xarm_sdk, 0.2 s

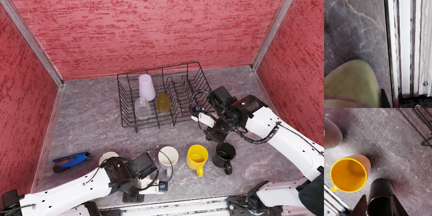R 239 -163 173, 17 19 -97, 77 -64 1, 35. L 77 124 82, -3 -16 -99, -99 12 1, 8. Camera -82 43 854, 56 -4 -83, -9 -100 -2
right.set_servo_cartesian([239.3, -163.5, 173.0, 179.5, -14.5, 50.1])
right.set_gripper_position(311)
left.set_servo_cartesian([77.2, 123.9, 81.6, 179.2, -9.1, -96.9])
left.set_gripper_position(76)

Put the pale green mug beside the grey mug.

right.set_servo_cartesian([233.0, -234.2, 210.8, 180.6, -20.8, 34.3])
right.set_gripper_position(677)
left.set_servo_cartesian([81.1, 123.3, 96.4, 179.8, -9.2, -95.6])
left.set_gripper_position(0)
